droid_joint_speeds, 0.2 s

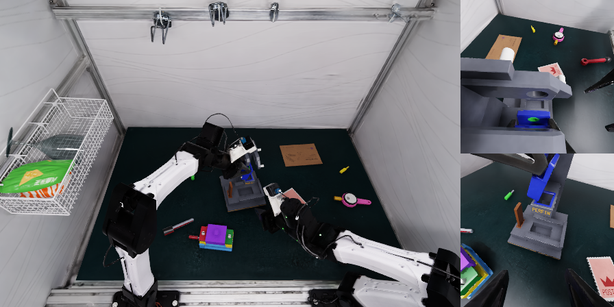R joints 48 66 30 3 15 10, 261 -74 138, 73 44 -53, 51 -86 -1, 64. L joints -28 105 88 -30 37 34, 381 -9 200, 18 -78 -60, -97 -24 2, 38. Camera -121 56 877, 64 -1 -77, -1 -100 1

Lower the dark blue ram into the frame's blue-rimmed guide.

[0.00, 0.00, 0.00, 0.00, 0.00, 0.00, 0.31, 0.00, 0.01, 0.00, 0.01, 0.00, 0.00, 0.75]
